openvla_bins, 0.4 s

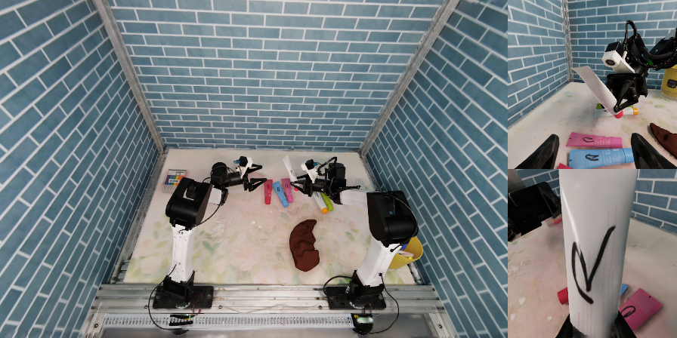R 181 56 963, -86 -12 49, 48 -51 72, 30. L 34 19 922, 97 -20 13, 24 74 -63, 67. Camera 893, 3 -64 -77

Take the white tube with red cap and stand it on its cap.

122 130 126 143 107 118 64 148 125 130 129 150 148 180
